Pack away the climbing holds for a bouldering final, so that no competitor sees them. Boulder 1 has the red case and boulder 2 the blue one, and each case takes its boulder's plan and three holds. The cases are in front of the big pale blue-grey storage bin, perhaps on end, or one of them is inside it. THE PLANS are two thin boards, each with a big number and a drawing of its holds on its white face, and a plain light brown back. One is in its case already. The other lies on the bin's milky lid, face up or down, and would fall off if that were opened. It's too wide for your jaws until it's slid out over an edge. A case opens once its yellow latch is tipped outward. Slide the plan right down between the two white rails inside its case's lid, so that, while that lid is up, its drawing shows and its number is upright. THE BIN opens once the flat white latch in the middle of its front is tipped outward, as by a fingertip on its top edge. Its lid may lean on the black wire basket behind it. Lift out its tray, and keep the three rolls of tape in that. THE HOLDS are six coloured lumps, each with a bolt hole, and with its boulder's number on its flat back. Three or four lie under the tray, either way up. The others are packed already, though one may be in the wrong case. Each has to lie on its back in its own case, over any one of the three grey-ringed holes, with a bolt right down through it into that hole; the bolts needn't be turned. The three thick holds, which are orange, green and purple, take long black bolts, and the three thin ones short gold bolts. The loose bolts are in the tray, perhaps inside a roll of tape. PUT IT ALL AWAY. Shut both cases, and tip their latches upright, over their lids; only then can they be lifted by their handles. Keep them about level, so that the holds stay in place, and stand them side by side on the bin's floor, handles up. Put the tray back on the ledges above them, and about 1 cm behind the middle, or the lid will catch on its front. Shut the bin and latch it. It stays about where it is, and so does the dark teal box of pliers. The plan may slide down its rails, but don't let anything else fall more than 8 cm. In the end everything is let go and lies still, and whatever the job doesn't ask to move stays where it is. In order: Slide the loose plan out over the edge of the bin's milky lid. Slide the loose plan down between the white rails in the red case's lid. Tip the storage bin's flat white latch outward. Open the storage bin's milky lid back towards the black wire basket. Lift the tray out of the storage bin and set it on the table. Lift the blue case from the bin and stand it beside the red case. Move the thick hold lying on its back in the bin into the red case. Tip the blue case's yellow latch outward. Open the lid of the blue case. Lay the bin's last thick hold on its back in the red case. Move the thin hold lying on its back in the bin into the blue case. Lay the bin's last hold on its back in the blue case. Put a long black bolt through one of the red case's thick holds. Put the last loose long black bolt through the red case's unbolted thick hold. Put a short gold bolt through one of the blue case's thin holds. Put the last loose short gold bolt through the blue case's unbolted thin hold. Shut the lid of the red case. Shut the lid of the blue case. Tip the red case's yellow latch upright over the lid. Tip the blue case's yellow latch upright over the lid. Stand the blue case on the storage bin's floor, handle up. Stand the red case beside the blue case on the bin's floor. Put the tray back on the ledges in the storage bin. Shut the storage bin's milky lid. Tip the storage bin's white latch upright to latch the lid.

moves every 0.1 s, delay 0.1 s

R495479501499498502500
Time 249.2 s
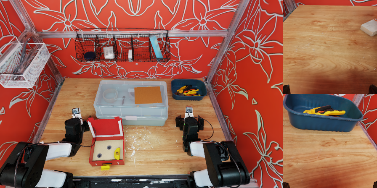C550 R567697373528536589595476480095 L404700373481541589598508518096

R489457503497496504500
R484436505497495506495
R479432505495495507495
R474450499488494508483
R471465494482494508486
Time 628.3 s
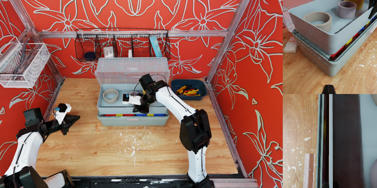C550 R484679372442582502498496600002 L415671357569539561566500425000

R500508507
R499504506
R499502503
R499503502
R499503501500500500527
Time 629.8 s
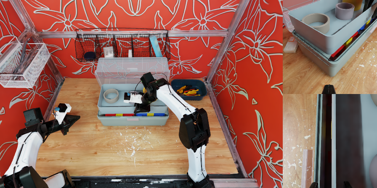C550 R485678373443582500498498600028 L415671357569539561566500425000

R513451509512506496500
R515464511514509491500
R516463516518512490500
R516455524522515490494
R515451528525515490494
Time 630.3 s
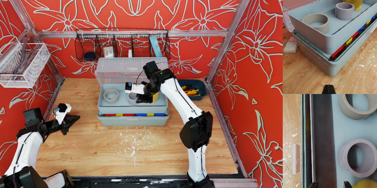C550 R490661380447583518506483598027 L415671357569539561566500425000

R513449531526516490491
R513452532525516489494
R514458533524517489492
R514466535523518489495
R515476536521518489494
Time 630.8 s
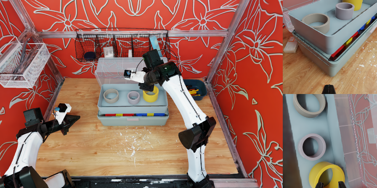C550 R494640390460576551517451586014 L415671357569539561566500425000

R514476539523518490500
R513470542526517492500
R512464543528516493500
R511462543530516493491
R510462543530516493491
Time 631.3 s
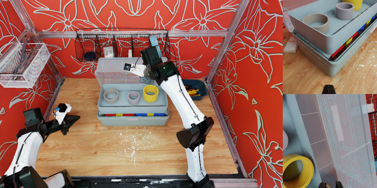C550 R499633401479564573524431568005 L415671357569539561566500425000

R508464541530516493500
R508464539530516493500
R505478532523513495500
R502488523517509497500
R500495516512506499500
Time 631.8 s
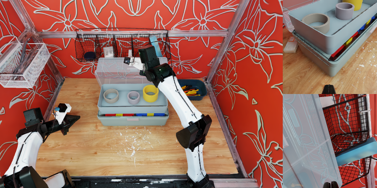C550 R502626413494543590524413543000 L415671357569539561566500425000

R499497512509505500500
R500491509509504501500
R501488507509504502500
R501492507508504501500
R502492506507504501500
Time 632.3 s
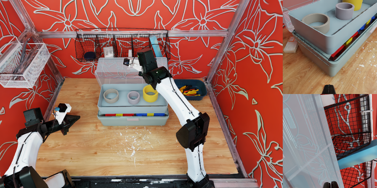C550 R502630417496541591524412540000 L415671357569539561566500425000

R503487504507504501500
R503485503507504501500
R504486503507504501500
R504487503507504501500
R504487502506504501500
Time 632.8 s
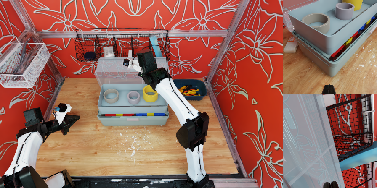C550 R501631418497540592523411540000 L415671357569539561566500425000

R504486502506504501500
R503485501506503501500
R502487500505502501500
R501491499503501501500
R500495497
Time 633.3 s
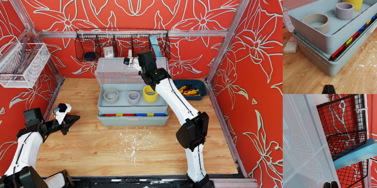C550 R502629419500536593525409535000 L415671357569539561566500425000

R499497497
R499497497
R499497497
R499498498
R499499498
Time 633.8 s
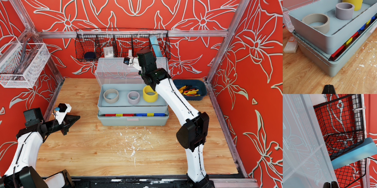C550 R502628419500535594525409533000 L415671357569539561566500425000

hold
hold
R500502500
R500502500
R500502500
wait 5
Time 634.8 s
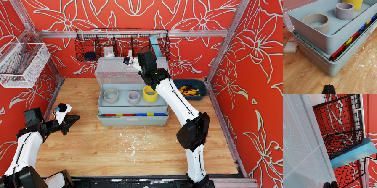C550 R502628418500535594525409534000 L415671357569539561566500425000

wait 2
R499505504
R498509508
R498516511
R498523513
R499530515
R499530514
R500519512
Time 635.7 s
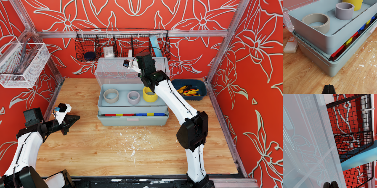C550 R501634419499537593524410536000 L415671357569539561566500425000

R502509510503501502500
R503507507
R504507506
R505509500499501499500
R505510494497501499500
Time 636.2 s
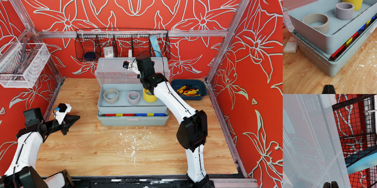C550 R500636421498534594526409533000 L415671357569539561566500425000

R506510489496501499500
R504510486496501499500
R505511482495501499500
R503512479494501499500
R501514476494501499500
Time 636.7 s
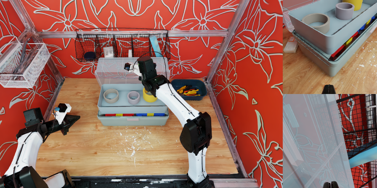C550 R502637417498536593526410535000 L415671357569539561566500425000

R500515474494501499500
R501519472493501499500
R502522471492502498500
R502525470491502498500
R503527469491503498500
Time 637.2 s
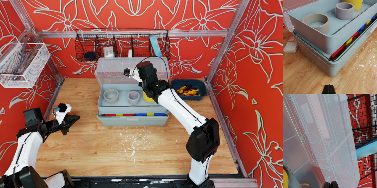C550 R502637407496539592526411538000 L415671357569539561566500425000

R503526468491503498500
R503522467493503499500
R503521466494503500500
R504523466494504500500
R505526467493504500500
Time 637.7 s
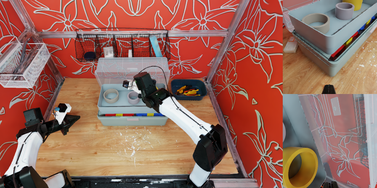C550 R501647392496550587524416549000 L415671357569539561566500425000

R505528469493504499500
R505530472494504499500
R505530474495504499500
R504531476497504499500
R504530478498504499500
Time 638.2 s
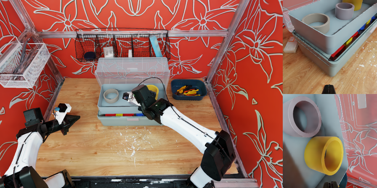C550 R501658379497557582524421556000 L415671357569539561566500425000

R503528482500504500500
R502524486501504501500
R501522489502504501500
R500521491503503502500
R500521492504503502500
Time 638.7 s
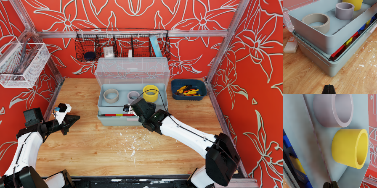C550 R501671370498561579523423560000 L415671357569539561566500425000

R500521494504503501500
R500520496504503501500
R501519498504503502500
R502521498504504502500
R502522498503503501500
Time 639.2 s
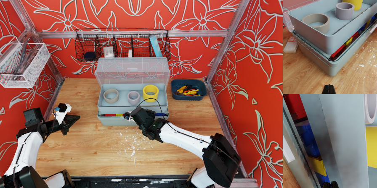C550 R501680367498561579523423560000 L415671357569539561566500425000

R501515493503503501500
R500508489503503501500
R501503491503503500500
R502498492503503500500
R505495493503504500500
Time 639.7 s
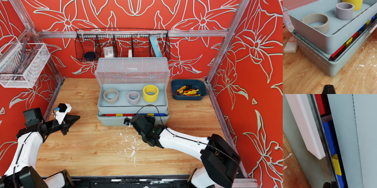C550 R500686362497560580523423559000 L415671357569539561566500425000

R505496492502504499500
R507499491501503498500
R508501491500503497500
R508501491500503497500
R507501491500503497500
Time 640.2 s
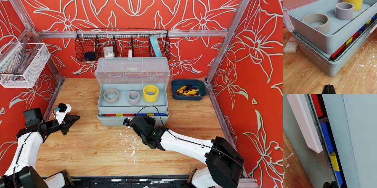C550 R500683359496559581526423558000 L415671357569539561566500425000

R507502494500503497500
R507503496501503496500
R508503499501503496500
R507503499501503497500
R507504500501503497500
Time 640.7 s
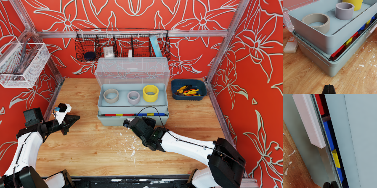C550 R500682358496559581526423558000 L415671357569539561566500425000

R507503500501503497500
R505503500500502497500
R503503500
R501502500
R500502500
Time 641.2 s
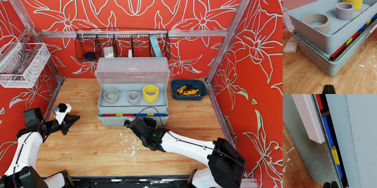C550 R502683358499559581525422557000 L415671357569539561566500425000

R500502500
R499502500
hold
hold
hold
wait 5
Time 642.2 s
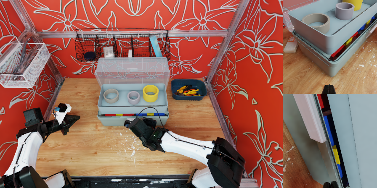C550 R502683357500559581525422557000 L415671357569539561566500425000

hold
R501481512500501499500
R501461524500502499500
R501444537501502498500
R504438543501502498500
R507446542499500495500
R508454540497499494500
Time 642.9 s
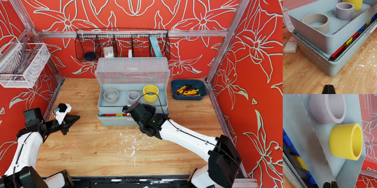C550 R501665369503556583529420553000 L415671357569539561566500425000

R508457541496498494500
R508457542497498495500
R509456543498497496500
R509456543499496497500
R510458545500495498500
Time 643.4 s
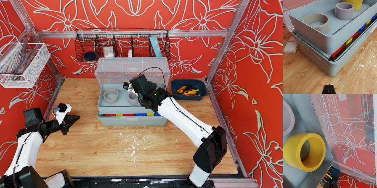C550 R504645388507555583529419551000 L415671357569539561566500425000

R509458546501494498500
R510462548503493499500
R510464549504492499500
R507479545503491498500
R502491541503492498500
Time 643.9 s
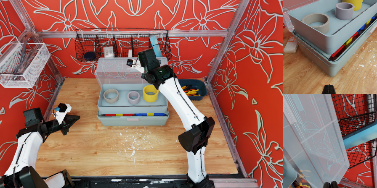C550 R508627409504548587530416545000 L415671357569539561566500425000

R499511527500492497500
R497522518499494498500
R499523512499495499500
R501511509503496501500
R503492506507497503500
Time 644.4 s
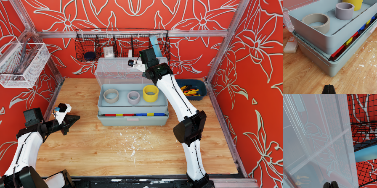C550 R508637419503552585524417550000 L415671357569539561566500425000

R504494504505497502500
R504498505504498502500
R505501505502498501500
R506504504
R506507504
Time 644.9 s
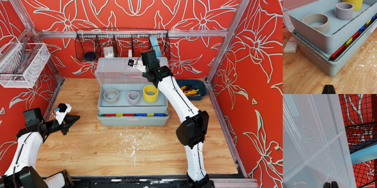C550 R507636420501547588526415545000 L415671357569539561566500425000

R506510504
R506513503
R506514503498498499500
R506514502497498498500
R506514502496498498500
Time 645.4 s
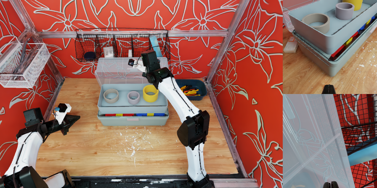C550 R507636421500544590528414542000 L415671357569539561566500425000

R506514501496498498500
R506514501496498498500
R506514501495498498500
R506514501495498497500
R506514500495499497500
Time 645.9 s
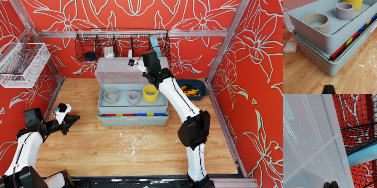C550 R507636421498543590527413542000 L415671357569539561566500425000

R505514500495500497500
R504514499495501497500
R504514499495501498500
R504513499496501498500
R503512499496501498500
R503512499496501498500
R503512500496501498500
R503512499496501498500
R503512499496501498500
R503512499496501498500
R503512499496501498500
R503512499496501498500
R503512499496501498500
R503513496496501498500
R503514494496501498500
R503515489495501498500
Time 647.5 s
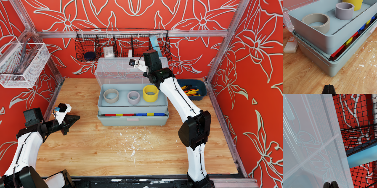C550 R508636421497543590527414543000 L415671357569539561566500425000

R503515485494501498500
R502516480494501498500
R500516477494501498500
R498517473493501498500
R495517472493501498500
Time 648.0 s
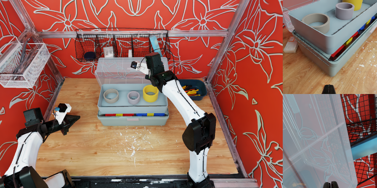C550 R510637417497544590527414543000 L415671357569539561566500425000

R495519469493501498500
R495521467493501498500
R494523464493500499500
R494526464493500499500
R494529464492501499500
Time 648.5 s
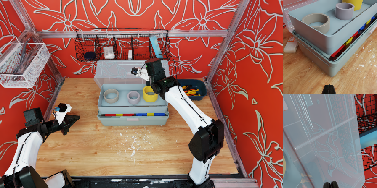C550 R511639406498547588526415546000 L415671357569539561566500425000

R494532464492501499500
R494535464492501499500
R494538463492501499500
R492539465492500500500
R491540468493500500500
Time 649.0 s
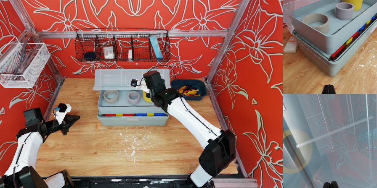C550 R511646391499551586525417550000 L415671357569539561566500425000

R491540471494500501500
R491540474495501502500
R491536480497501503500
R489525485502501505500
R486505491509502509500
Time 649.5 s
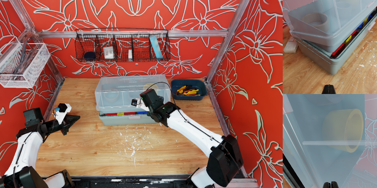C550 R512669375504567574516426565000 L415671357569539561566500425000

R481486498516502514500
R478472504521503517500
R476470504521502517500
R476470504521502517500
R477471505520501517500
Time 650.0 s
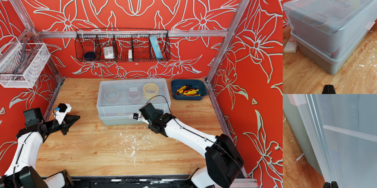C550 R514685367508571570514430570000 L415671357569539561566500425000

R477474506520501517500
R477474508519501517500
R476474510519501517500
R475474511519501517500
R475469506519501517500
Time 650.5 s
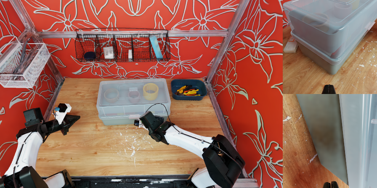C550 R515694363508571570514429569000 L415671357569539561566500425000

R474463502519501516500
R474457504518501516500
R475451505518501517500
R477451506517501517500
R479454504516501515500
